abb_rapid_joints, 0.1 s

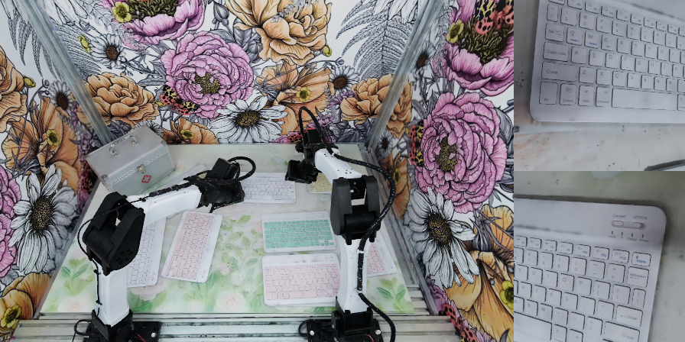R joints 6 124 101 -46 -18 9, 493 -201 80, 31 34 -89, 6 -94 -33, 39. L joints -37 114 83 -22 -1 -43, 412 0 87, 48 -33 -81, 1 -92 39, 41. Camera -147 -66 877, 65 0 -76, -1 -100 0
T_ROB_R: MoveAbsJ [6.0,124.2,101.3,-45.7,-18.0,8.8], vmax, fine, tool0;
T_ROB_R: g_MoveTo 39.5;
T_ROB_L: MoveAbsJ [-36.6,114.5,82.5,-21.5,-1.4,-43.4], vmax, fine, tool0;
T_ROB_L: g_MoveTo 41.4;

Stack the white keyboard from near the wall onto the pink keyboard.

T_ROB_R: MoveAbsJ [4.8,126.4,101.5,-44.8,-18.2,9.2], vmax, fine, tool0;
T_ROB_R: g_MoveTo 39.7;
T_ROB_L: MoveAbsJ [-32.6,120.7,86.5,-16.6,0.3,-38.4], vmax, fine, tool0;
T_ROB_L: g_MoveTo 40.4;
